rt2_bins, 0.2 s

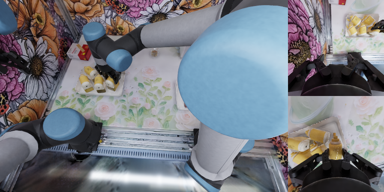R 277 207 102, 0 0 -100, -34 -94 0, 45. L 160 503 290, 0 0 -100, -1 -100 0, 85. Camera -120 10 689, 47 3 -88, 7 -100 0

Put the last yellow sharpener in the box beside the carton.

0 128 128 124 128 128 128 242 128 128 128 128 128 128 0
